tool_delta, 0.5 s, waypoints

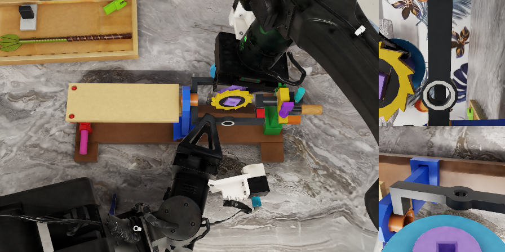R 80 675 330, -27 96 -5, 96 27 0, 40. L 46 722 280, 26 1 97, -1 100 0, 37. Camera 834, 2 93 36, 100 -3 0

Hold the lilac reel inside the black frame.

R500500500500500500460 L499500501500500500463
